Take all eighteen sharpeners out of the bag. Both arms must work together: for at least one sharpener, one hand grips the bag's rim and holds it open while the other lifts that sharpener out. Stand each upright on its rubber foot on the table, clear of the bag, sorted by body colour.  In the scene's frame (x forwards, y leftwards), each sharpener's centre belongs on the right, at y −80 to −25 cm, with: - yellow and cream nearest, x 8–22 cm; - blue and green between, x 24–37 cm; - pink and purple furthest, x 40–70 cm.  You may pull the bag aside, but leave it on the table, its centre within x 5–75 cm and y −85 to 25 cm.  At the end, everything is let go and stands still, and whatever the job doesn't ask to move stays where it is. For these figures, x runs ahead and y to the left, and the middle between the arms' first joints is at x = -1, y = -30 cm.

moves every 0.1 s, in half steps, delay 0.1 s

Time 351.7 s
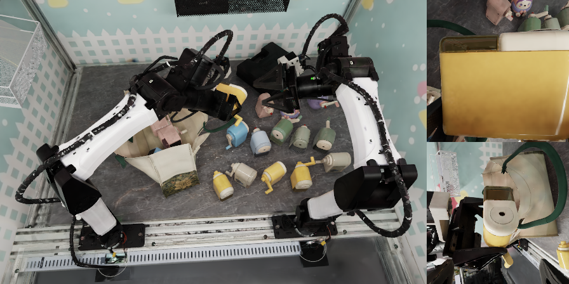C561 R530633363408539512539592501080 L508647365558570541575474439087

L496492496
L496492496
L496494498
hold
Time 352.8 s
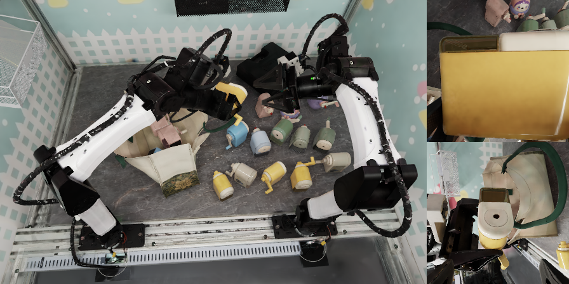C561 R530633363408539512539592501080 L508645365559569542574474439087

hold
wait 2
R465512510490496503500
R431526520481490509500
R409536523479490509500
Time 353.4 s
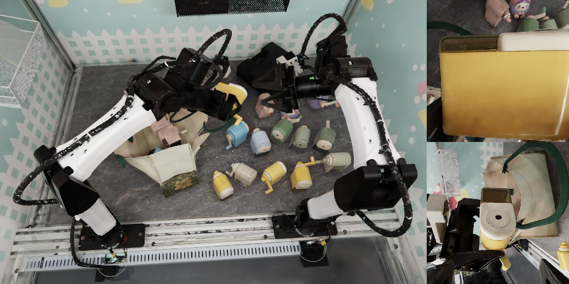C561 R527634363408538509538592502080 L508645365559569542574474439087

R406542529484496507500
R428532532490504503500
R446520533496508502500
R472508534500512500460
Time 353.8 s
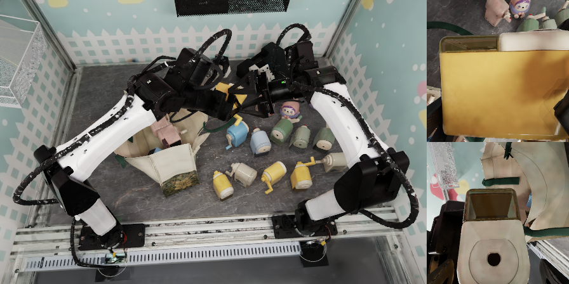C561 R513640362406535499535594496080 L508645365559569542574474439087

R488506529500512498460
R497506524500510498460
R499504518500508498460
R499504518500508496460
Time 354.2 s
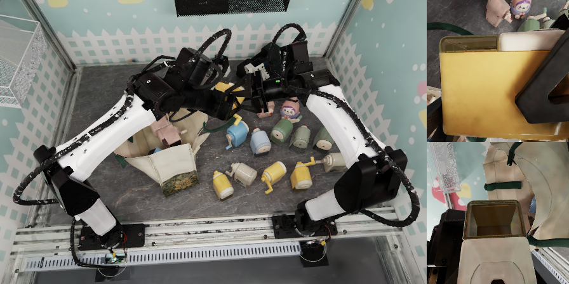C561 R510640364406534501534594496046 L508645365559569542575474438087

R501504516500508496460 L502502498
R501504516500508496490 L502502496
R501504514498506496490 L502502496
R501504512498506498490 L504502496
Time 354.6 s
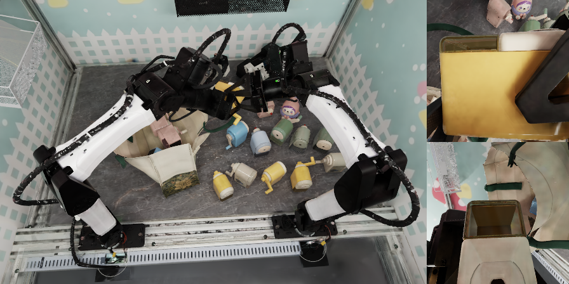C561 R510640365406534501534594497046 L507645365559569543575474439087

R501504512498506498490 L504504494
R501504510 L504504494
R502504508 L504504494
R502504506 L504504492
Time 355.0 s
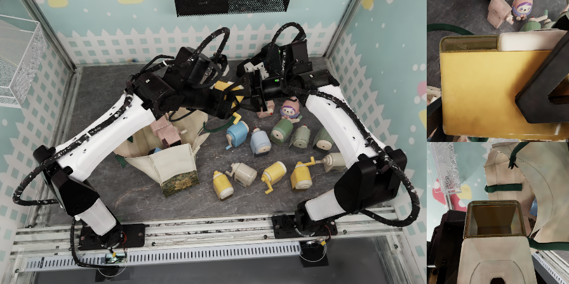C561 R510640365406534502534594497046 L507645366559569543575474440087

R502504504 L504504492
R502504504 L504504494
R502504504 L504504494
R502504504 L504504492
R502504504 L504504492
R502504504 L504504492
R502504504 L504504492
R502504504 L504504492
R502506504 L504504492
R502504504 L504504492500504504514
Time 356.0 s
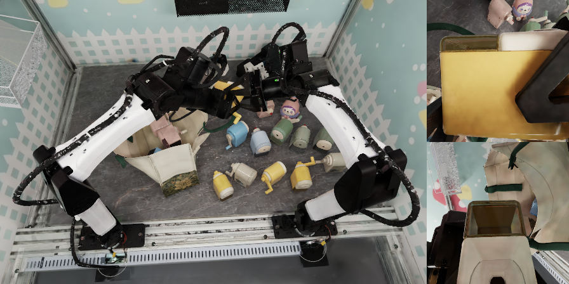C561 R510640365406534502534594496046 L507645366558569543576473440087

R502506504 L504504492500504504509
R502506504 L504504492500504504508
L502504496
R500502500506496500490 L502502496
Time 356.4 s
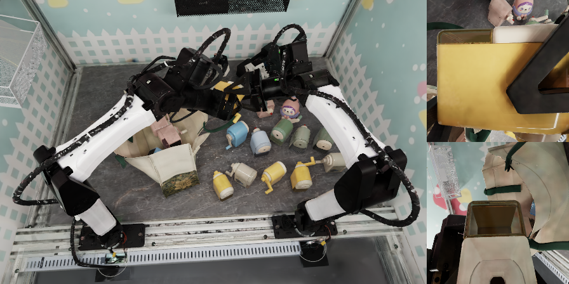C561 R510640366406535503535593491046 L508645365558569544576474440094

R500502500508496500490 L502502496
R500502498506496500490 L489486487
R500502498506496500490 L475472479
L454446465
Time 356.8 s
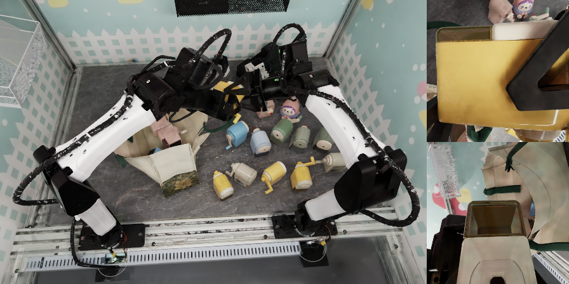C561 R510640366406535503535593494046 L507645365557570543576475439094

L434424454
L397418446498502498500
L367424446498504498500
R484504503484502499490 L338472455492504504500
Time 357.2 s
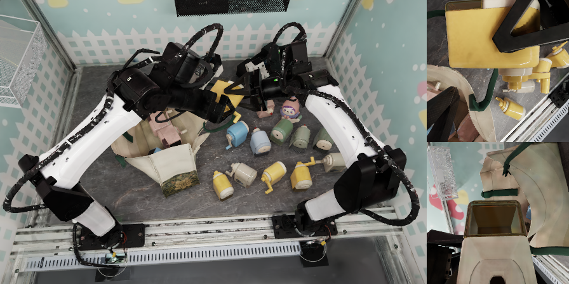C561 R510642367407537505537593495046 L500636357560570539572473436095

R467504508474508499490 L328522464485504511500
R498494496462520500490 L334554463482502507500
R533474478456532504490 L342564457480502501500
R588464465456546506490 L344548451489492489500
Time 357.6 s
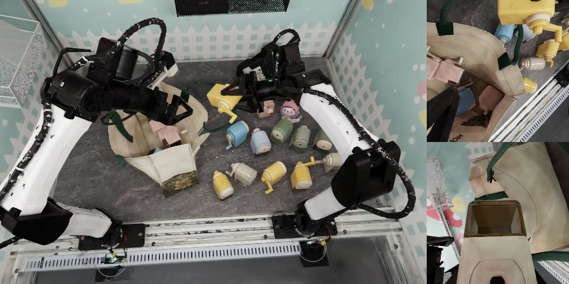C561 R509646370409541506540590481046 L473633352560571537573470438095

R627466455454556505490 L351530448497486480500
R639482458452562505490 L355526446507476476500
R632502461450562505490 L361526448515472475500
R620526465448560503490 L380532455519472479500
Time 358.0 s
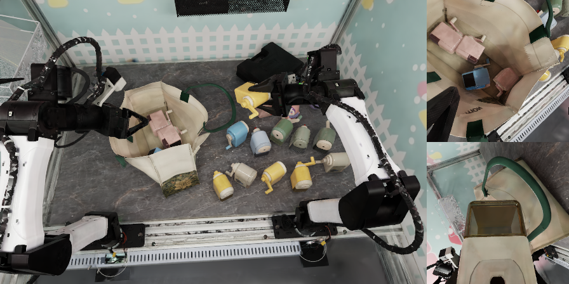C561 R529643369414543528528584454046 L446638345560565547578464450095

R614536466448560503490 L400532460521476485500
R610540462450560503490 L450524471515492489500
R607538458452560505490 L485514481508502492500
R601540452454560507490 L507508486502508494500
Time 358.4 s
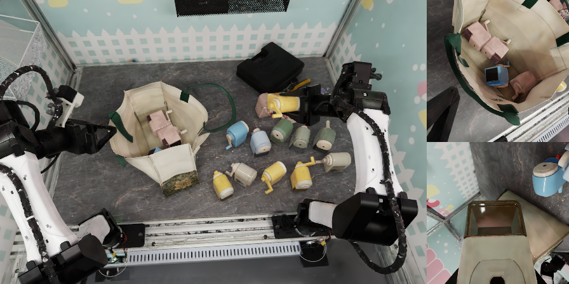C561 R551649368429553546507571430046 L429641341554555563584463460095

R597540447454560507490 L505510490498502494500
R590542439453560509490 L498514494494498494500
R586542433453562511490 L496514494492496494500
R576544424453562515490 L498512496492496496500
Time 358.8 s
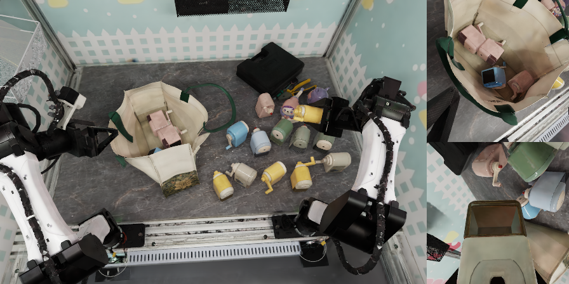C561 R571657364447563556480555419046 L430641340558553562582464455095

R569544418453562517490 L496508498494496498500
R559544411455560520490 L496506500
R551544407455560522490 L498504500
R540546402455560524490
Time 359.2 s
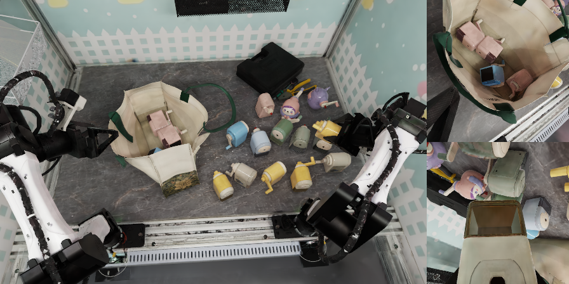C561 R588665354464574557449536422046 L430642339558554561581462456095

R528548399457560526490
R511554402458558528490
R501558406462554530490
R490572423470544526490
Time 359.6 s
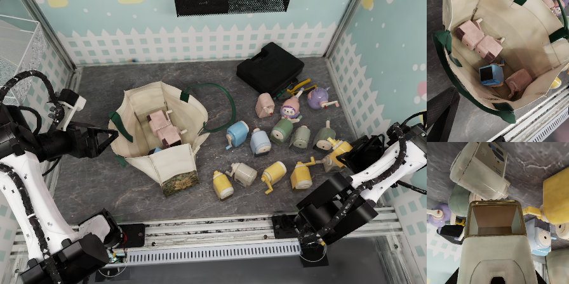C561 R599675340477582552424517438046 L430642339558554561581461457095

R483586439477534525490
R478584463485522517490
R483572481491512512490
R488550493498508504490
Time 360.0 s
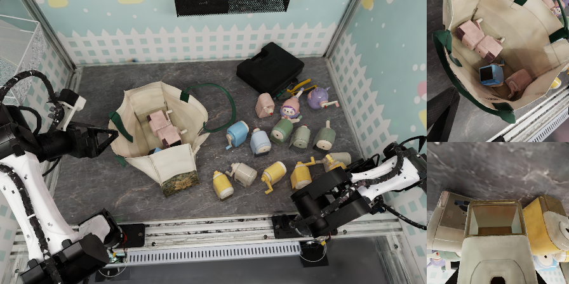C561 R599690331476586545413501450046 L430642339558554561582461457095

R490536499502506502490
R490518499502506504490
R488502499502504506490
R486492499502504506490
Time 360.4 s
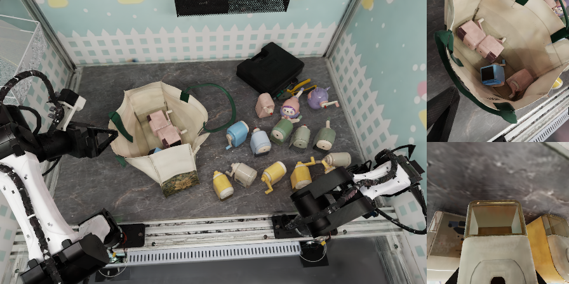C561 R599698330478587544413503451046 L430642339557554561582461458095

R482492499502504508490
R478492499499504510490
R478492497499504510490
R478492497499504510490
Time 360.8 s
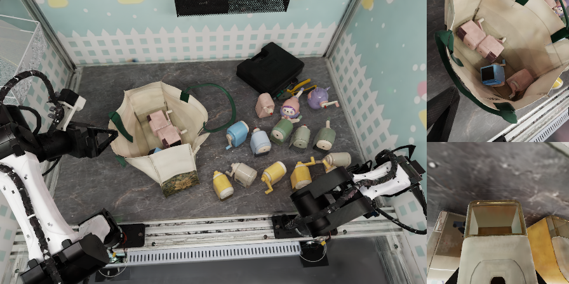C561 R600697331479587545412504452046 L430642339557554561582461458095

R480494499499502510490
R484496499502502508490
R490496501
R494498504
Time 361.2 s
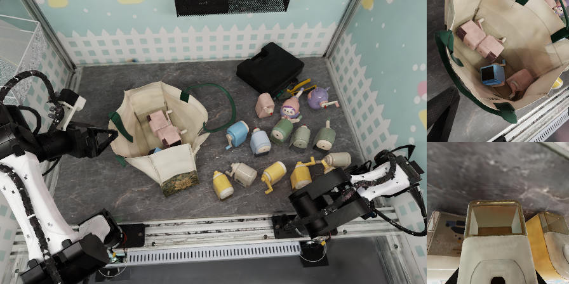C561 R598697330477586545412500453046 L430642339557554561582461458095

R498498502
hold
hold
hold
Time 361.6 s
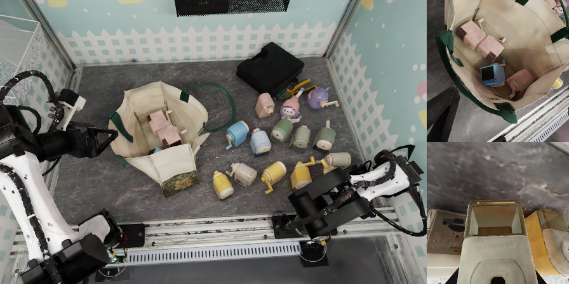C561 R597697330476586545412500453046 L430642339557554561582461458095

hold
R500514502498498500490
R500528504496498502490
R502538504
R506538504
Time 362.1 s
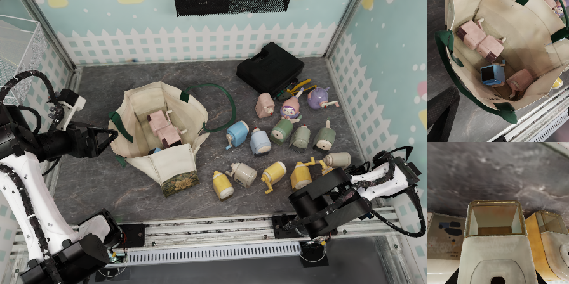C561 R596699330474586545412498453046 L430642339557554561582461458095

R512534505
R512530505
R512522505
R510514505
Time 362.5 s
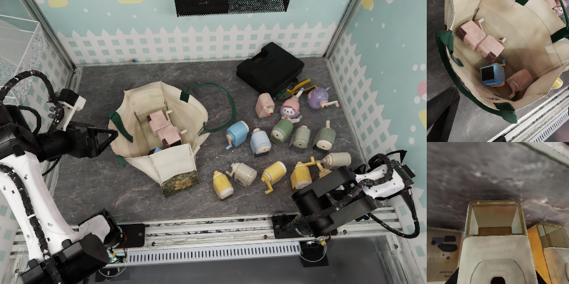C561 R596703330474586544411497454046 L430642339557554561582461458095

R510506505
R508506502
R506506502496500498522
R506506502496500500522
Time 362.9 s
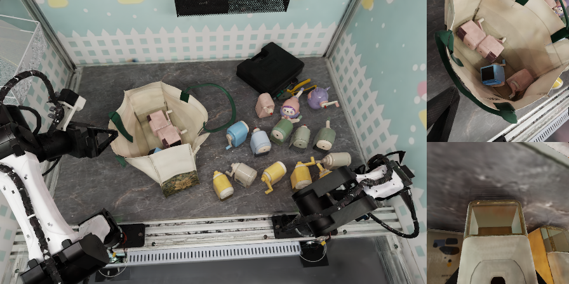C561 R597704330475586545411498454047 L430642339557554561582461458095

R504504500496500500520
R506504498
R506502498
R504500498
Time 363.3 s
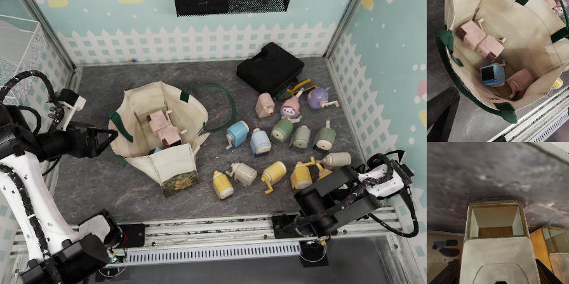C561 R597705331474586544411497454067 L430642339557554561582461458095

hold
R509472486
R515442477
R520396465
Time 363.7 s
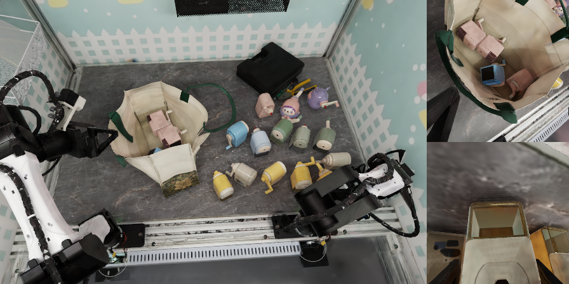C561 R598703330475586544411498454067 L430642339557554561582461458095

R515368455
R494402462500492506500
R473450474497490512500
R461492486497490516500
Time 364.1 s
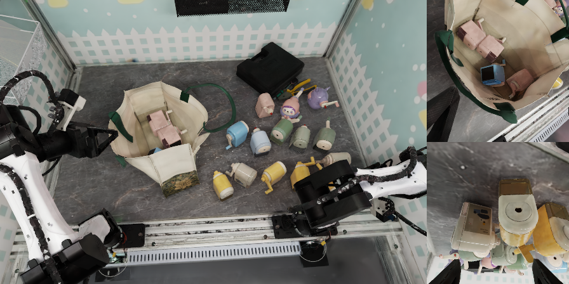C561 R605686326482587545410504457067 L430642339557554561582461458095

R470498490497494512500
R482498493500496506500
R486498495500496504500
R490500497
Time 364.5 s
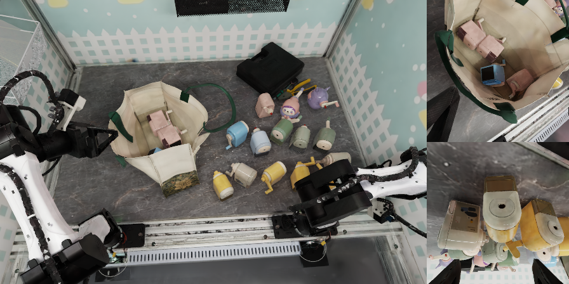C561 R602685325476587544411499454067 L430642339557554561582461458095

R494500498
hold
hold
hold
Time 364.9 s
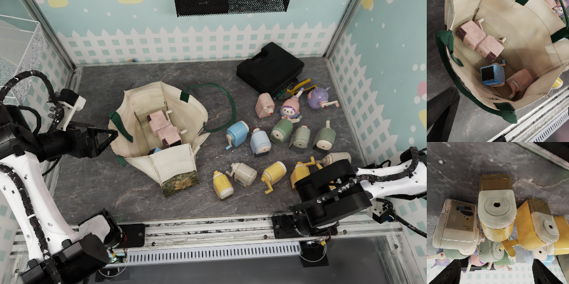C561 R601685324475586544412498453067 L430642339557554561582461458095

hold
L498502498490492503500
L496506496479484509500
L492510496469472516500
L484510499463460524500
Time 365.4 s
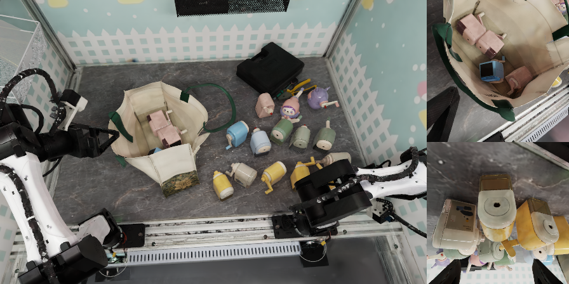C561 R601685324475586544412498453067 L431643338555559559583460462095

L478520503458446528486
L469530508454436531486
L461532510452428533481
L453524511452422533488
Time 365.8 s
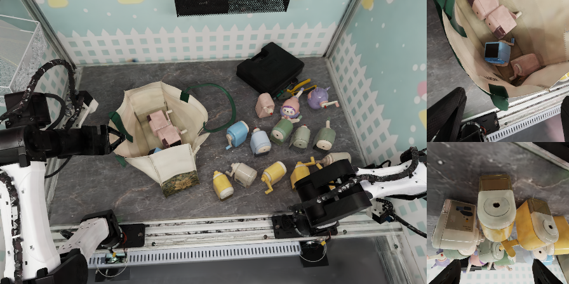C561 R601685324474586544412498453067 L433646336539577551592465482079

L449520513458424532481
L450526507460428532487
L454538505472442527481
L460542508483456523487
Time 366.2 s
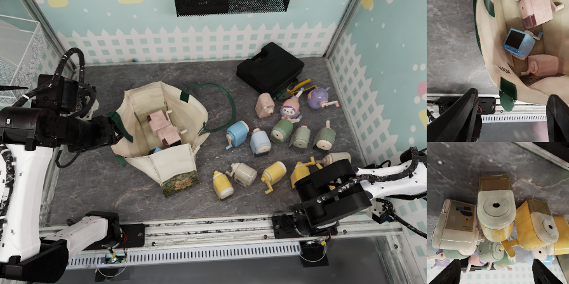C561 R601685324474586544412498453067 L431650337515591538596478515055

L468530506493470516493
L478518507497480512500
L483504509502488508500
L487500511504492506500
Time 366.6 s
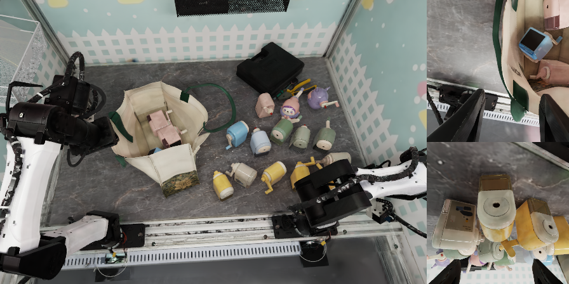C561 R601685324475586544412498453067 L428654336505594533594485529046

L489502509504496506500
L489502509502496506500
L492502508502498506500
L494500506
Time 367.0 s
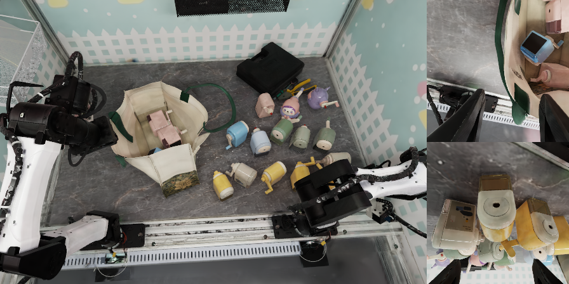C561 R601685324475586544412498453067 L427654337502594534594486531046

L498500504
hold
hold
hold
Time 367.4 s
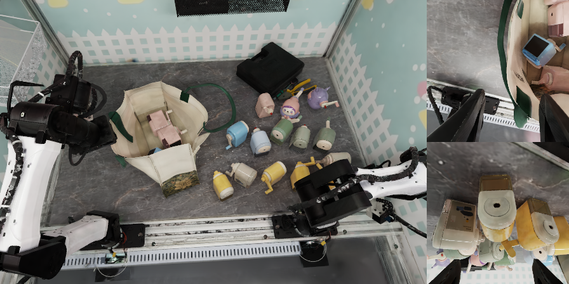C561 R601685324475586544412498453067 L427654338501594535594488532046

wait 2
L495522510
L489542519
L489560525500500498495
L492556530504502498495
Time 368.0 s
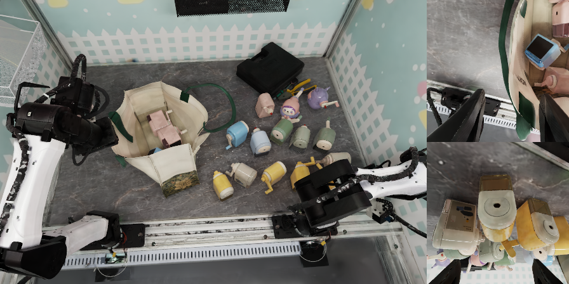C561 R601685324475586544412498453067 L426659339499595532594490532045

L500544530508504496494
L502534530510504497500
L503526526510502497500
L503520522508502496500
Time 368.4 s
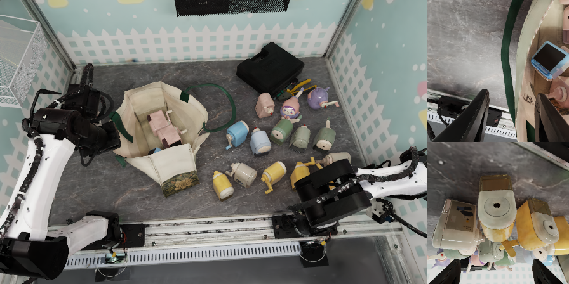C561 R601685324475586544412498453067 L425668342499595531594491533038

L503510516508502496462
L501500510506502496462
L502496506506502496485
L502498500502504498500
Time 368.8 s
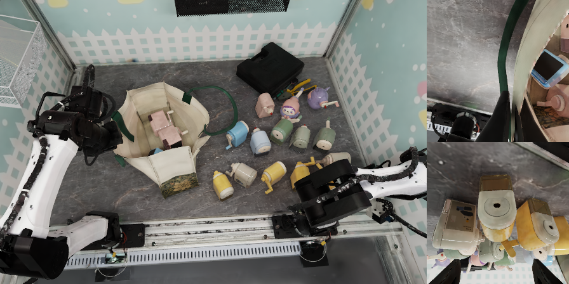C561 R601685324475586544412498453067 L425671344500594533594489533003

hold
hold
hold
hold
hold
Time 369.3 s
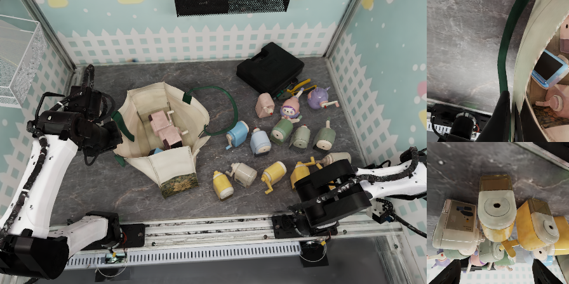C561 R601685324475586544412498453067 L425671344500594533594488533003

hold
hold
hold
L496498498504492496498
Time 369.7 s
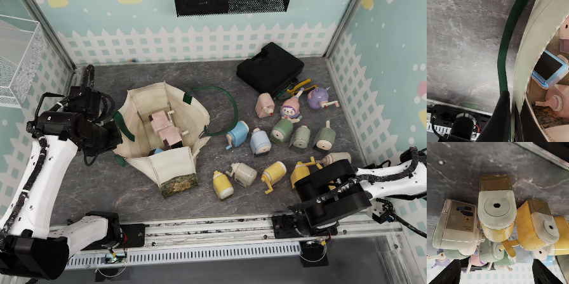C561 R601685324475586544412498453067 L425671344501594534594488533003

L490498495504480492498
L486498495507466488498
L486498499509454486498
L486498505509440488498
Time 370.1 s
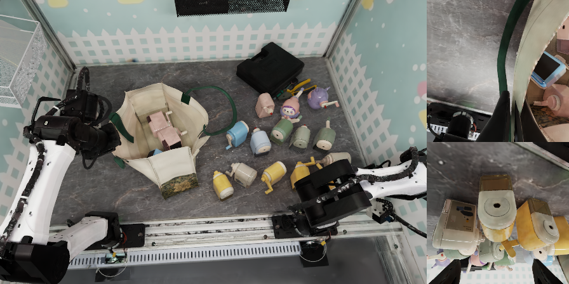C561 R601685324475586544412498453067 L425671342502594535592484537003

L485496513508428492498
L485496523506422496498
L482496527506416498498
L480496529506418500498
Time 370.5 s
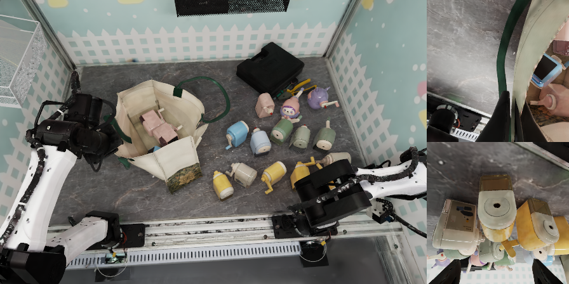C561 R601685324475586544412498453067 L426671341498593536582481554003

L476496529504420500498
L473496521504434502498
L471496514504448504498
L474496507504460504498
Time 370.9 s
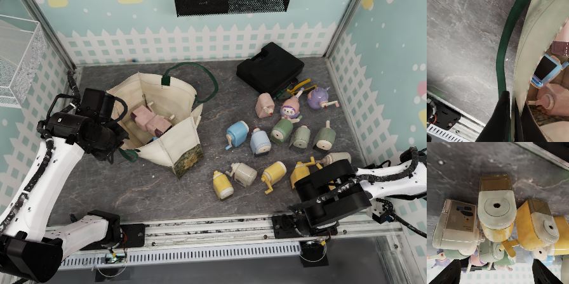C561 R601685324475586544412498453067 L427671344491593536568479570003

L476496505502468504498
L476496505502472506498
L476496505502474506498
L478496505502474506498
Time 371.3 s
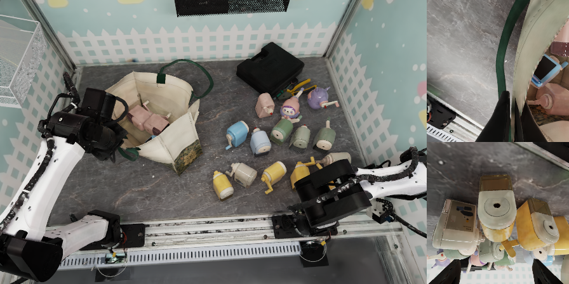C561 R601685324475586544412498453067 L427671344490593536564479574003

L480496503502478506498
L484496503502484504498
L488496501502492504498
L492496504
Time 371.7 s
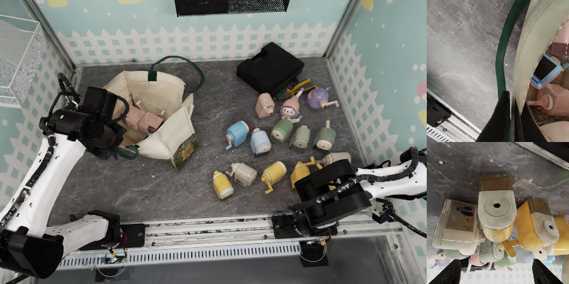C561 R601685324475586544412498453067 L425671344486593534557480580003

L494496504
L494496504
L494496504
L496496504
L496496504
L496496504
L496496504
L498496504
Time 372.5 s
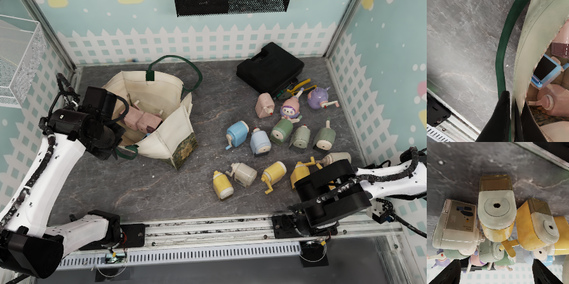C561 R601685324475586544412498453067 L425671344485593534556480580003

L498498504
L500498504
L500498504
L500498504
L500498504
L500498504
L500498504
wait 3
L500498502502500500540
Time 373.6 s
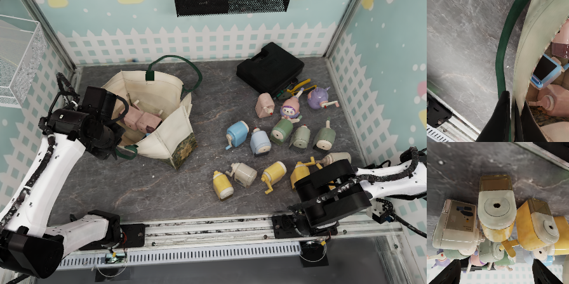C561 R601685324475586544412498453067 L424671344484593534557480580003

L500498502502500500540
L512504495498502494529
L525516481491504485500
L529518480489506481500
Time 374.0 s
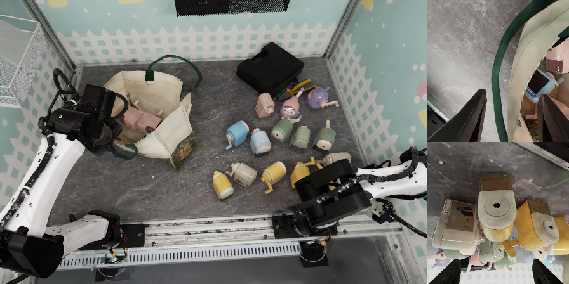C561 R601685324475586544412498453067 L420668347475589539556480580044

L529518480489506481500
L529518480489506481500
L525516483491504483500
L523490479493504488500
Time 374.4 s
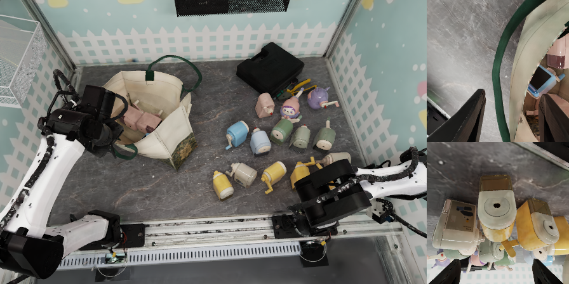C561 R601685324475586544412498453067 L422669346479590537557480580045

L521464477494502492500
L520424471
L520396469
L511410479500510498500
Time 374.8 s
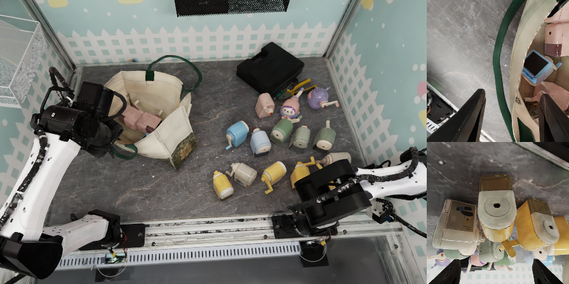C561 R601685324475586544412498453067 L425662343484591538556477579045

L501432490500518500500
L494462502504530504500
L497474516512542505500
L501476526524556507511
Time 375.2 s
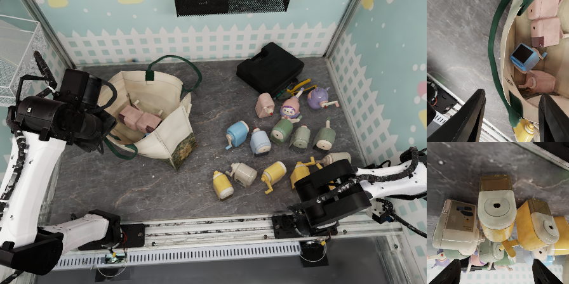C561 R601685324475586544412498453067 L425650342487590542562474574045

L504470534534564508511
L506468538542570508518
L510464545546574509512
L515466547548578509518
